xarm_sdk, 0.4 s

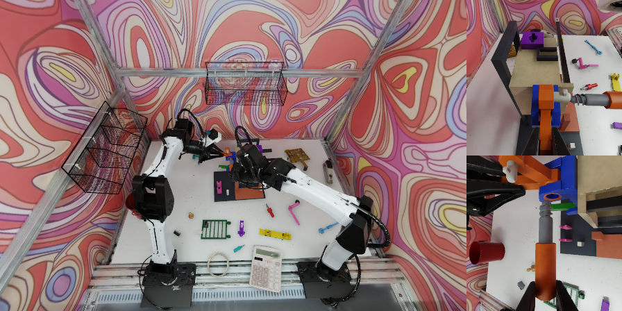R 308 50 255, 49 49 -72, 7 -85 -53, 17. L 415 104 255, 5 -90 -43, -100 -6 0, 10. Camera -123 65 890, 64 -2 -77, -2 -100 1
right.set_servo_cartesian([307.8, 50.4, 254.8, -143.9, -26.6, -13.4])
right.set_gripper_position(161)
left.set_servo_cartesian([415.4, 103.7, 254.8, -180.0, -64.5, -86.7])
left.set_gripper_position(92)

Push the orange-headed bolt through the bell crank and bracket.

right.set_servo_cartesian([312.7, 53.1, 240.2, -146.0, -25.9, -11.4])
right.set_gripper_position(0)
left.set_servo_cartesian([415.3, 103.8, 255.0, -179.9, -64.4, -86.8])
left.set_gripper_position(0)
